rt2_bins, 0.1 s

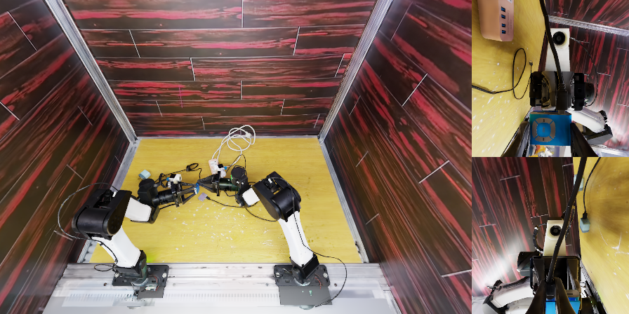R 340 99 136, 10 99 -1, -18 1 -98, 10. L 307 125 131, 35 -93 -10, 19 -3 98, 40. Camera -128 -64 891, 63 1 -78, 0 -100 -1

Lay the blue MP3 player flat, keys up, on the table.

0 138 124 126 127 129 118 255 126 127 128 128 128 126 165
